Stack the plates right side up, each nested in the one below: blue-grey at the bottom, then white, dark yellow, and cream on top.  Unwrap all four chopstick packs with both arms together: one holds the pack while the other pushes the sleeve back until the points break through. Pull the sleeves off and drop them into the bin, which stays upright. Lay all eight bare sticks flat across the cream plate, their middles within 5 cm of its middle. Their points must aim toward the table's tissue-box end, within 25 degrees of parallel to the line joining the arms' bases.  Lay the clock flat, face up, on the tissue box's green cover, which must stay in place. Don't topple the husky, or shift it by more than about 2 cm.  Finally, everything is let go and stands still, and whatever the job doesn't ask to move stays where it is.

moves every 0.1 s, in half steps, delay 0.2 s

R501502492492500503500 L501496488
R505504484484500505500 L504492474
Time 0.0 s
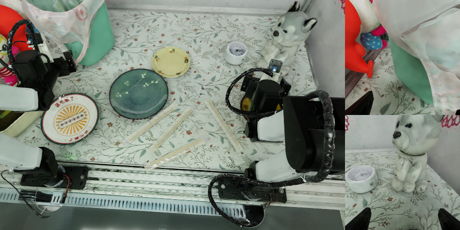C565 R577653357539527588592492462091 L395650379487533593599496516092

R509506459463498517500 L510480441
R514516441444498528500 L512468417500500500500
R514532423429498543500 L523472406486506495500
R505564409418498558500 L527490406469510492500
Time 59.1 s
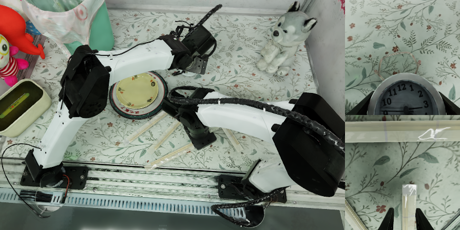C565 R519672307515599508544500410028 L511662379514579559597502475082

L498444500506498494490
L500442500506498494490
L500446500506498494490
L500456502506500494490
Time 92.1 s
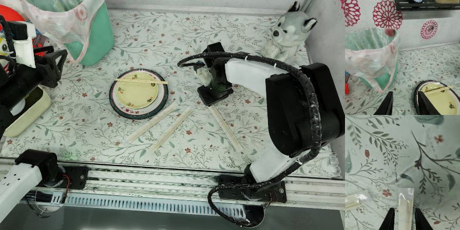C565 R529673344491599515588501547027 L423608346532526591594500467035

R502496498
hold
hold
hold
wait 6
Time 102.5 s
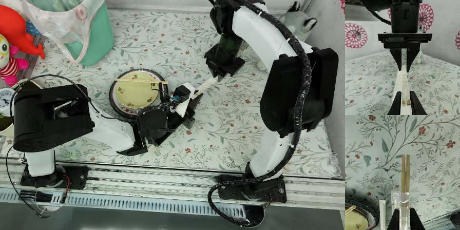C565 R532648348496600496573500431013 L517641333570501572572502430012

R465490462490504507490
R474494472490504507490
R480496477492502507490
R480496479492502507490
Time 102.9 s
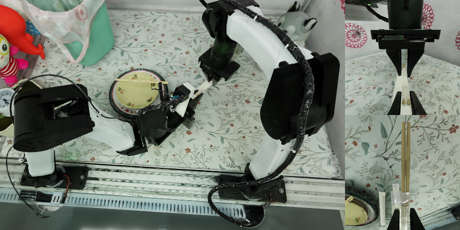C565 R528646345495600495572500431013 L517641333570501572572501430012

R481496481492502507490
R481496481494502506490
R483496485494502504490
R487496489496502504517
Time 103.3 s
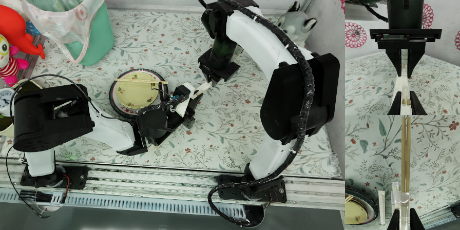C565 R528646344495600494572499431013 L517641333570502571571501430012

R489498491496502504517
R494498494498500504515
R508500505
R517502509504498494500
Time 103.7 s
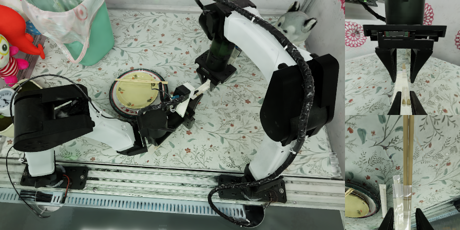C565 R523645341489599490571501430029 L517642333570502571571501430012

R517504509503498492500
R517504509503498492500
R513504507504498494500
R517508513507498491500
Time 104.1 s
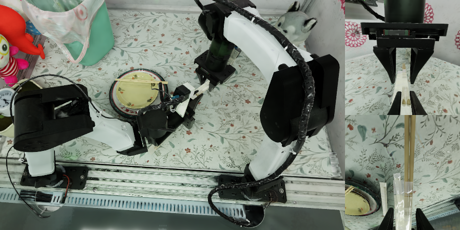C565 R524645341490599491571501430029 L517642333570502571571501430012

R520512521511498489500
R535524540522498478500
R546530557534498471500
R559536572543500463500
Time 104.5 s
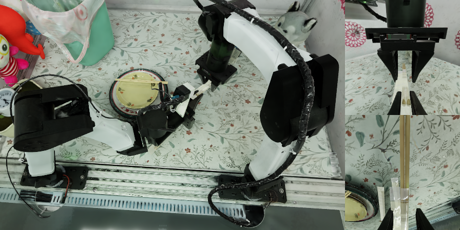C565 R527647342496600493572498430029 L517642333570502571571501430012

R566538585551500458500
R554526582548500464500
R541514573542498473500
R524500556531500484500
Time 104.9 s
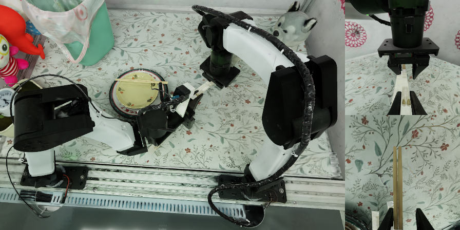C565 R536655349515598509572496431029 L517642333570502571571501430012

R513494541521500490500
R506492530516500495500
R503494520510500497500
R503494516508500499500
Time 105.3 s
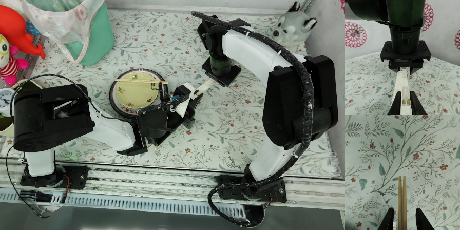C565 R538655354521596519572498431029 L517642333570502571571501430012

R503496514506500500500
R501496512
R501496508
R500498506
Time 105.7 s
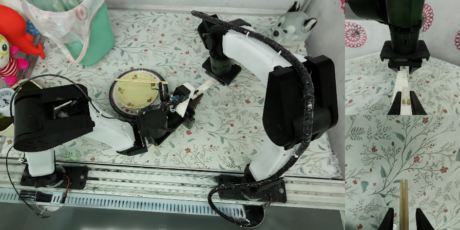C565 R539655355522595521572498431029 L517641333570502571571501430012

hold
R500498502502500500470
R500498500502500500470
R498498500500500500489
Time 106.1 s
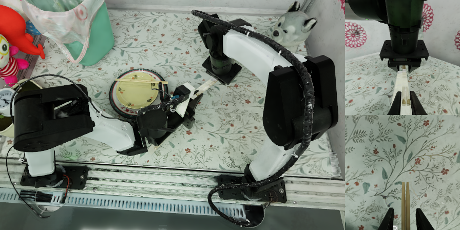C565 R539655356522595522572499431011 L517641333570502571571501430012

R498500498500500502492
R498500498500500502492
R498500498500500502492
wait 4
R504504504 L493498492
R509506507 L487496487
R520512521 L472488472
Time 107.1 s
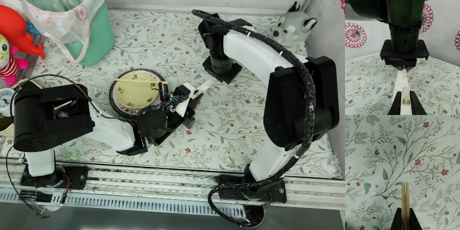C565 R539655356522595523572500431008 L517641333570501571571501430012

R530518532 L457482459
R539522543 L444476448
R542528551 L440474446
R536528556 L438472448
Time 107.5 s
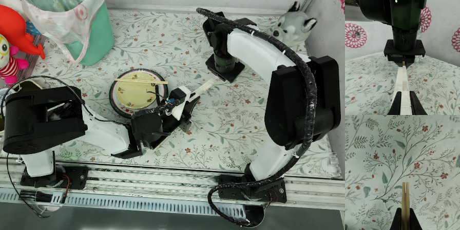C565 R543655358521595522571501429008 L513640327571501570570501429012

R534526558 L436468450500494500490
R532526558 L438468452500494498490
R532526558 L441468454500494498490
R538526559 L440470452
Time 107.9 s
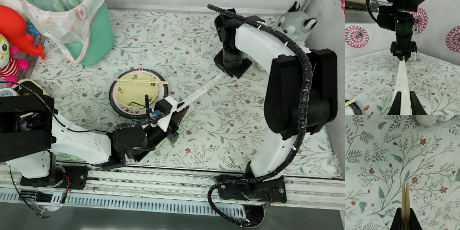C565 R549659364521596521571500430008 L504636318571502570570502429012

R539526561 L440472450
R532522554 L449478460
R523520546 L458486471
R504514532502492498492 L471494490498494504490
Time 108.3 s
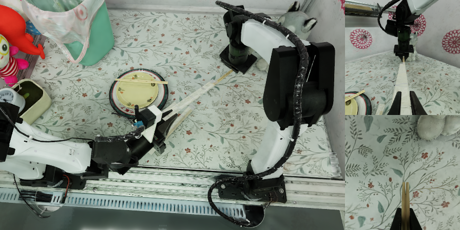C565 R555661370521596521571500430008 L496630310571500571571500429012

R489510519500488498492 L476500502498494506490
R446500506496466502492 L465476517499492508490
R412490496496444504492 L452450528501490508490
R363480488497418508492 L427414543501488508490
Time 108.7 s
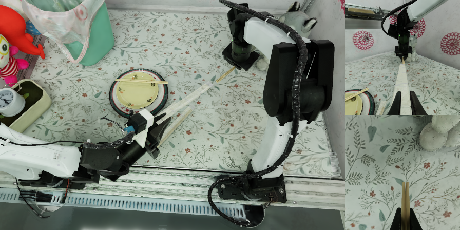C565 R556661373521595523574500432008 L493628308571500571571501429012

R336468478497402512492 L414400558499484514490
R330466472499392512492 L414404560499484520490
R329470468501390512492 L420416554498488526490
R331478468503388512492 L418436554494490534490
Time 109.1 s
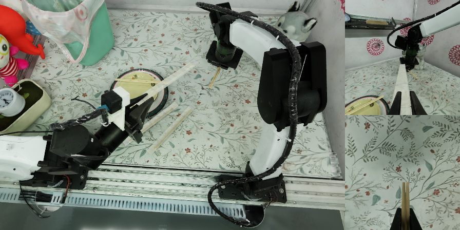C565 R534657371506596528595503470008 L479606316563495578578496437012

R329478470505388514492 L414442558493490537490
R326476477511386515492 L408440559490490533490
R320474481515386517492 L408440555488492529490
R318488479517384517492 L406448553486494527490
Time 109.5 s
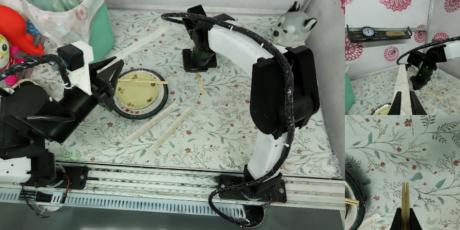C565 R509654364486595526597508524008 L463589328553499585585501447012

R318504475517384517492 L404450553484496525490
R326514473517388517492 L400456553483498519490
R332516472517392517492 L400458553483500515490
R344512475519402519492 L408474557481502511490
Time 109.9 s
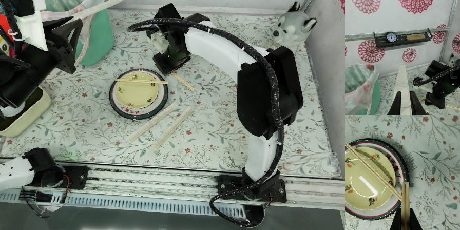C565 R483652361466592521568509572008 L442574341540505592591505460012

R352512477520408521492 L414482556480504507490
R378514477515422519492 L412490559482504503490
R396516479513434517492 L406488561486504499490
R427524483507452514492 L412492557490504495490
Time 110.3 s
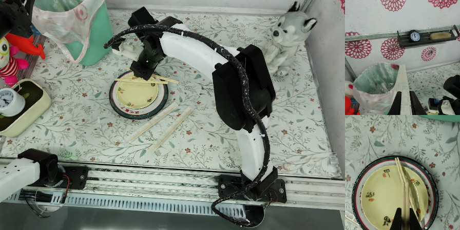C565 R462652358452587512530503595008 L421570355527515595596506472012

R445532486505466510492 L421494550494504494490
R461536489501478508492 L445502542496504494490
R469536492498484506492 L460492533500504496490
R473532490496488506492 L486490549494500500490
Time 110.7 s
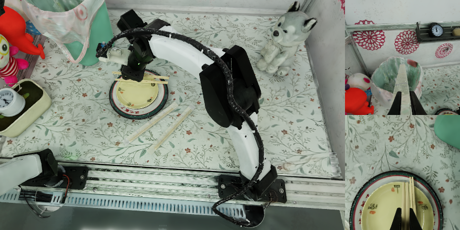C565 R455654357448585507513499599008 L403574367522524595597500478012

R477532490494490504492 L499490570486496503490
R481532487494492502492 L515498593473490508490
R483532487492494503492 L525514602459486509490
R483532485492494501492 L523526597453482511490
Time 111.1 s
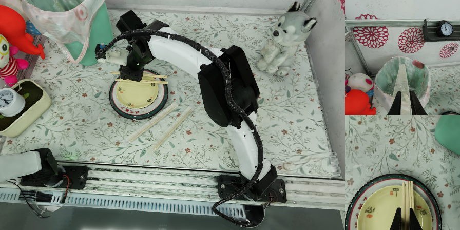C565 R454654357446584508511497599008 L402573380522530593597498478012

R483532485492494501492 L514536585451478510490
R485530487492494501492 L504540556454480507490
R489516491496496502492 L498536532462482505490
R494502498 L494532502472486504490
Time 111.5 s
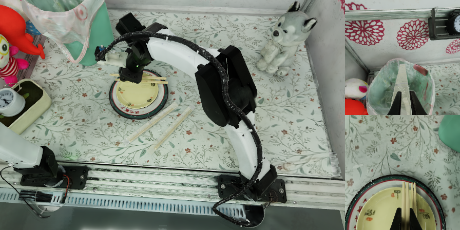C565 R453658356446584504509500600008 L408574400516548586598500482012

R498492500 L493520484480490501490
R500494500 L495512480488492499490
R502496500 L497504486494494498490
R502494500 L497504492496496498490
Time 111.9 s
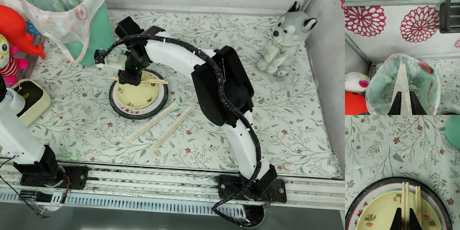C565 R452659356445584503508501600008 L408578401511557581599500486012

R502494500 L499502492
R502494500 L500500494
R502494500 L502496496
R500492502 L502494498
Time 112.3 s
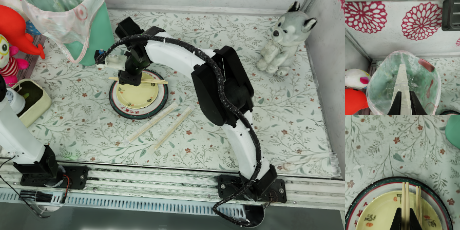C565 R452659355446584503508501600008 L407579400510559580599500487012

R500490502 L502494498
R500490502 L500496500
R500490502
R500490502
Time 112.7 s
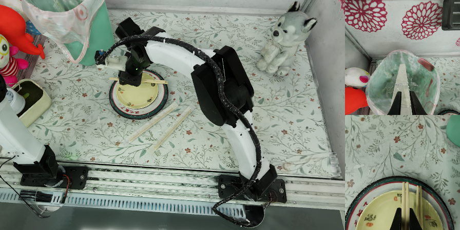C565 R452659355446584503508501600008 L408579400510559580599499488012

R500490502
R500490502
R500492502
R500494502
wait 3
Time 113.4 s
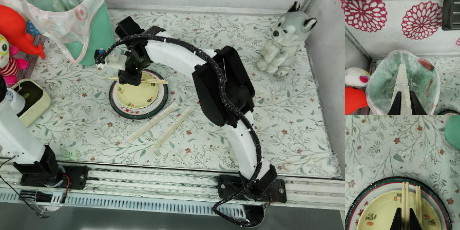C565 R452658355445584503508501600008 L408579400510559580599499488012

R500506502 L500498500500500500525
R500512502 L500498500500500500525
R500526502 L500498500500500500519
R500540502
R500552500
